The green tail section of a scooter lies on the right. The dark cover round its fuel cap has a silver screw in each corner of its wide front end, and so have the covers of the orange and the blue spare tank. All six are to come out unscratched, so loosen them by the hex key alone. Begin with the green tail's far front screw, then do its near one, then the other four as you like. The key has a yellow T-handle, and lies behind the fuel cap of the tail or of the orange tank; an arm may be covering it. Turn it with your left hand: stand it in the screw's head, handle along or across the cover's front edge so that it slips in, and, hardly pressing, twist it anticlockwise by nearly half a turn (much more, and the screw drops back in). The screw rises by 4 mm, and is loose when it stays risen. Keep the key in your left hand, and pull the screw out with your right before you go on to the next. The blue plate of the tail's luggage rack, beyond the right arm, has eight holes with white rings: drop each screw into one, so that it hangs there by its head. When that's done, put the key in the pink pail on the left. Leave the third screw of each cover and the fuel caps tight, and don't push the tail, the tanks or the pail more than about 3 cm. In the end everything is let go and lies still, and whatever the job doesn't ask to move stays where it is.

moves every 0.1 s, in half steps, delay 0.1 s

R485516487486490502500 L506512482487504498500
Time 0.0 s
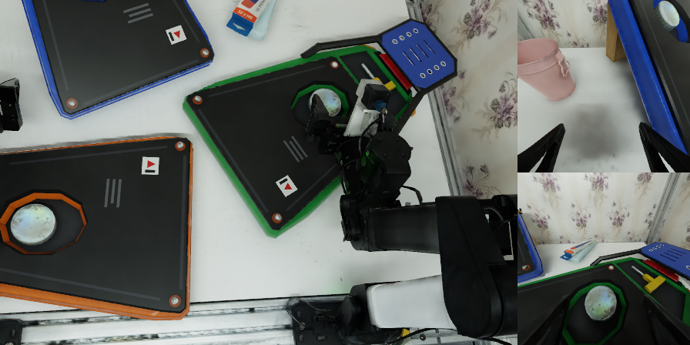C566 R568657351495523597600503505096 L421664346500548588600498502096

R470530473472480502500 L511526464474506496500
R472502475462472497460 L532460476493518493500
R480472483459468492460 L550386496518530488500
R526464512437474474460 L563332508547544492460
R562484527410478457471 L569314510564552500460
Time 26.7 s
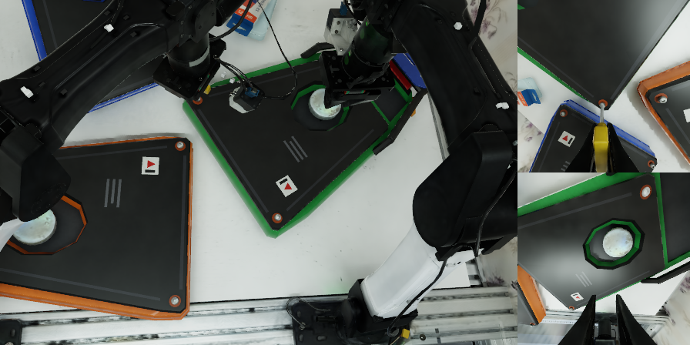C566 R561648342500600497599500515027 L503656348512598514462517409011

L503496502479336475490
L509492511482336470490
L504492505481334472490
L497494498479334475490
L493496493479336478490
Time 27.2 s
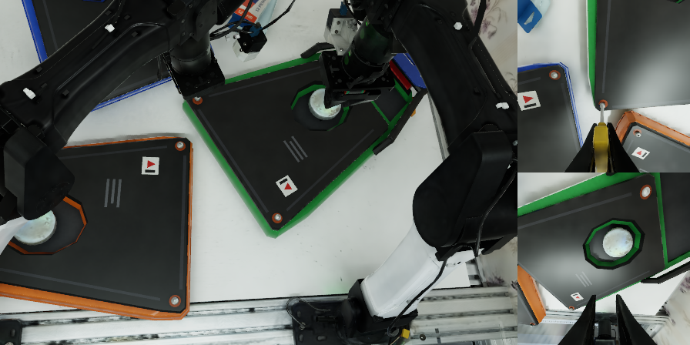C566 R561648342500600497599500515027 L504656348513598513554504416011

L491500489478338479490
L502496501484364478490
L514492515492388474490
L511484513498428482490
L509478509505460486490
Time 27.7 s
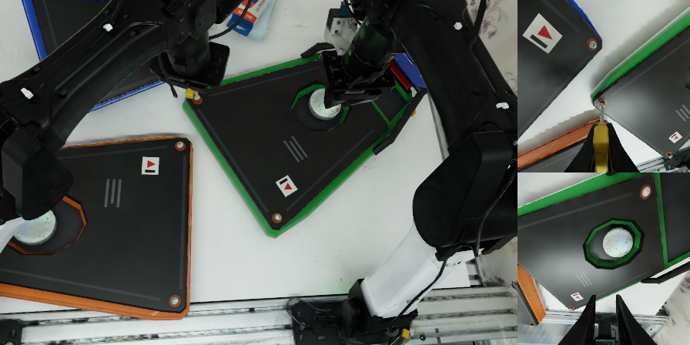C566 R561648342500600497599500515027 L504655348514598514598489481011

L508464506509484487490
L508452506514498488490
L515434506519506484490
L519420504524512480490
R499500502 L501418464521536488490
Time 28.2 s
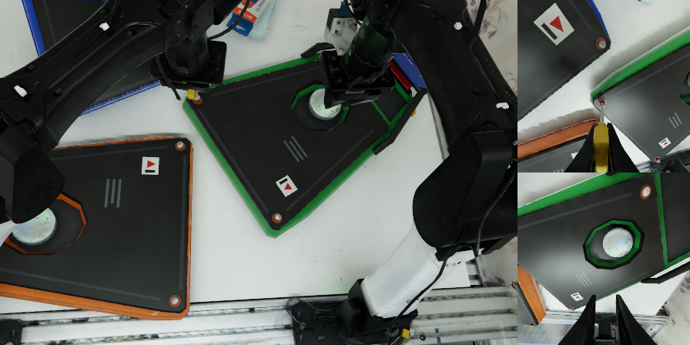C566 R561648342500600497599500515027 L504655347516598515598486490011

R496500505502500501500 L485418425517560497490
R482502514505496504500 L457424365505596514490
R466504523508492503500 L432438318495622531490
R429510537509480504500 L445444317496644529490
R392516548511472505500 L456446325497654525490
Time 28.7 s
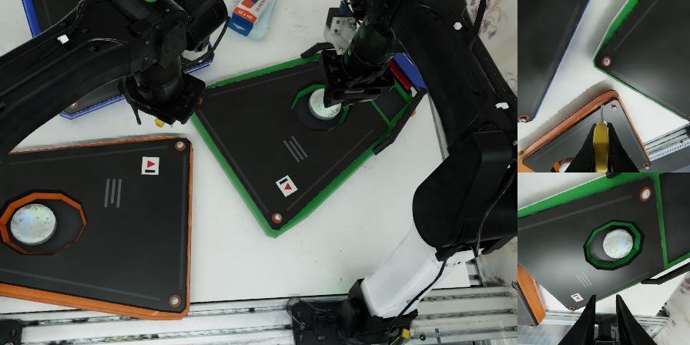C566 R559648343500600499598500517027 L491652324507600502582496442011

R354522552511462505500 L477446358499646514490
R333526550511458505500 L489450381501636508490
R321524543515456506500 L501454420506606499490
R313524540519456508500 L505458445508580496490
R325528531520462510500 L507458473510548493490
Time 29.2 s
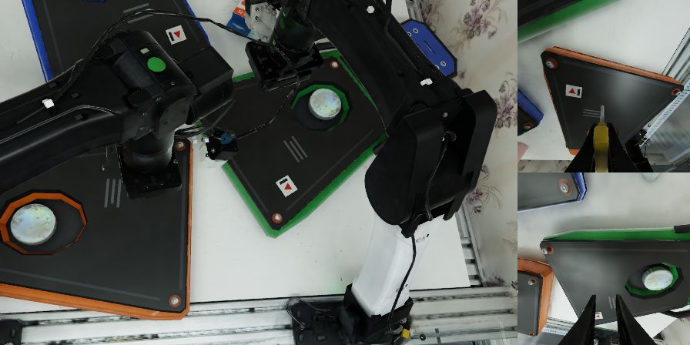C566 R532652350498600504591500542027 L488650302496600493524494403011

R338534529519468511500 L507458487511528491490
R384542517514478508500 L507458493511516488490
R420548511508484506500 L507458493511510488490
R462548502502492501500 L507458493511508488490
R486550495497496498500 L507458493511506488490
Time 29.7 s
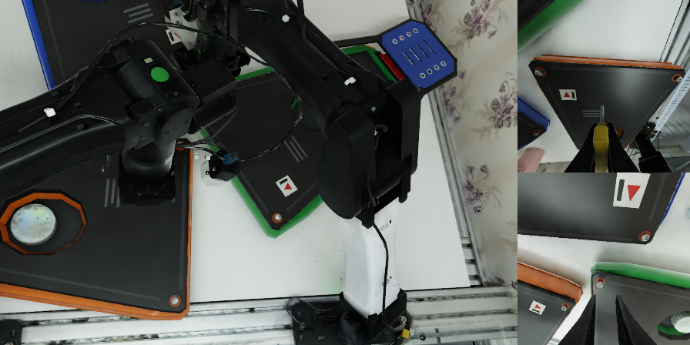C566 R507659352493599510581500558027 L488650301494600493510494401011

R493546493495498496500 L509460494511504488490
R491536496 L507474497507502493490
R487526501 L504488501
R487524501 L505498504
R488522499 L505500504
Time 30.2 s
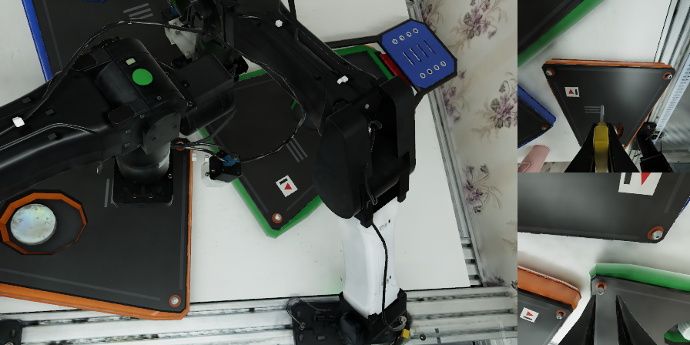C566 R508663350495600508581500558027 L488645300499600498508498400011

R488520499 L505500504
R488516499
R487514501
R487510501 L502504501
R487510501 L500506500
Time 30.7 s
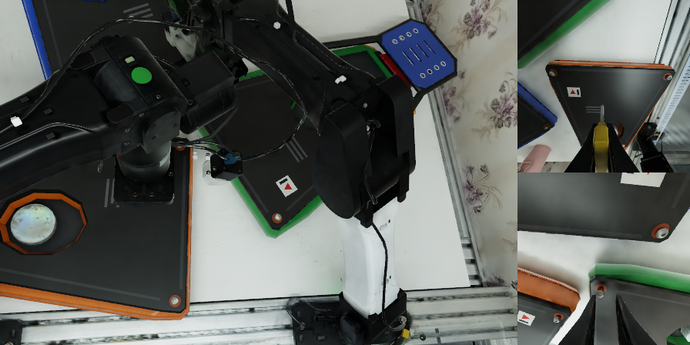C566 R508665350495600508581500558027 L489644300499600499507499400011

R487510501 L500506500
R488510499 L500506500
R491508499 L500504500
R496510499
R500508500
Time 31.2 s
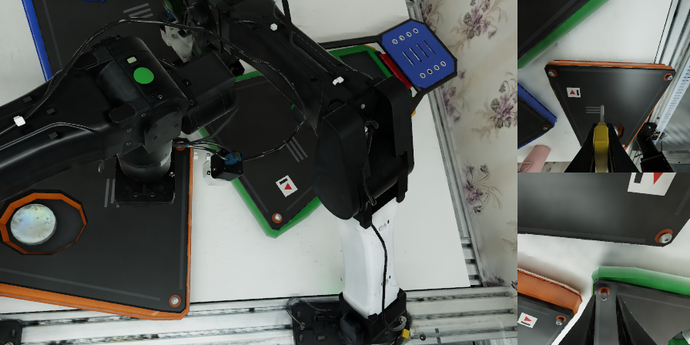C566 R507665350494599509581500559027 L489645300499600498508498400011

R500506500
hold
hold
hold
R500500500498500499480
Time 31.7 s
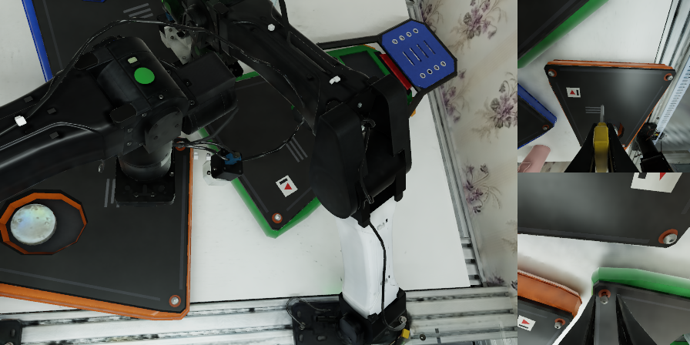C566 R507666350494600508581500559027 L489645300499600498508498400011

R500498500498500499480
R500498500498500499490
hold
hold
hold
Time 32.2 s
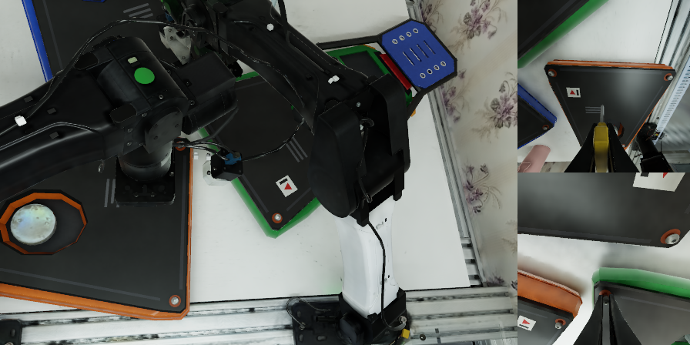C566 R506666350495600507581500559010 L489645300499600498508498400011

R502498497
R504498495
R507496490497500498500
R511494485495500496500
R516486482492500494500
R519478477490500493500
R523466472489500492500
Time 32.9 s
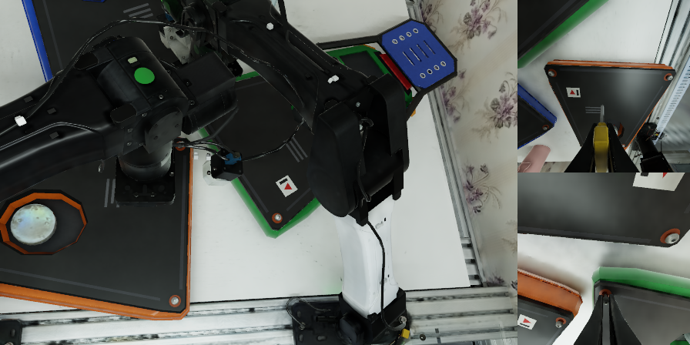C566 R506665350495600507581500559010 L489645300499600498508498400011

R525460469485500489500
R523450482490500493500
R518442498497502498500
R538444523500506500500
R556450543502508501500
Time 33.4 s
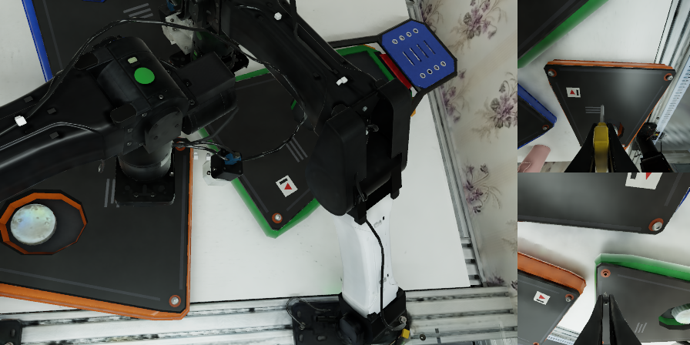C566 R508657348497600503581500559009 L489645300499600498508498400011

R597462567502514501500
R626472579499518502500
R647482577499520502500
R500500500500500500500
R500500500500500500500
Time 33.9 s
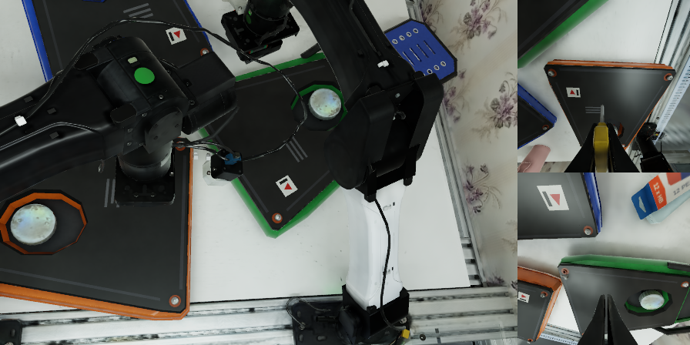C566 R528650362497600506588500547006 L489645300499600498508498400011

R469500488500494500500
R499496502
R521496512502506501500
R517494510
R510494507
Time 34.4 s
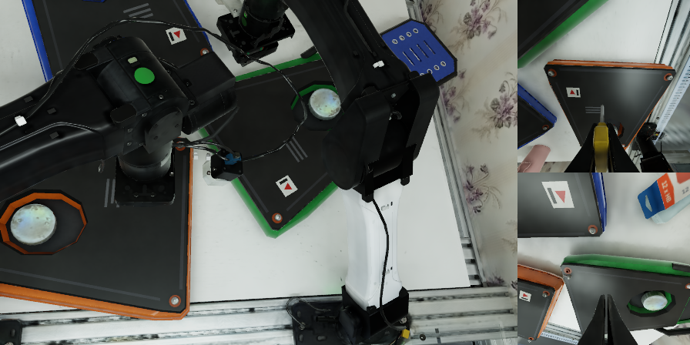C566 R524651360497600504587501550006 L489645300499600498508498400011

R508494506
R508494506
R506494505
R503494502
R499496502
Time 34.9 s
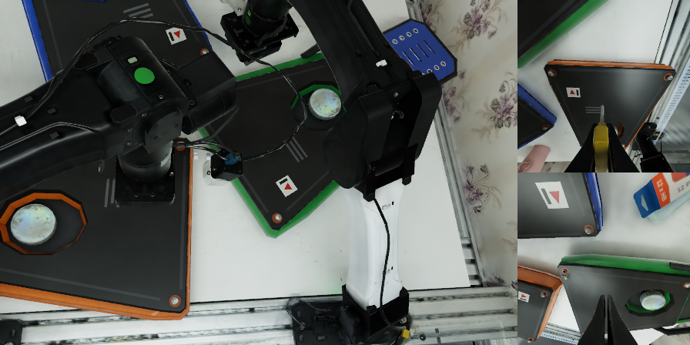C566 R526651361497600504587501549006 L489645300499600498508498400011

R499496502
R499496502
R480496508503512512521
R462496515506522522521
R450502504498556530512
R444508489490584535500
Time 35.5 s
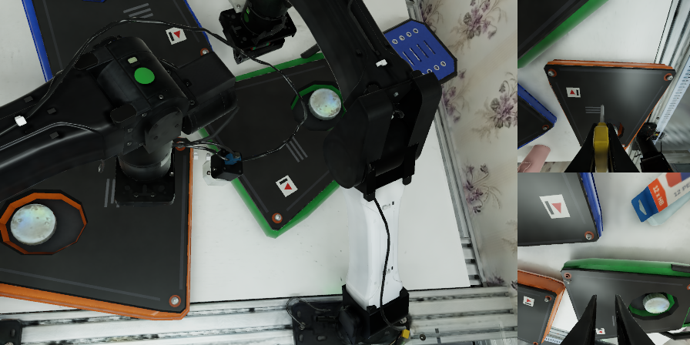C566 R523652362492599506592505540026 L489645300499600498508498400011

R442506471476616537500
R439500458466636537500
R430496457459648537500
R427500457450652535500
R434506465449652530500
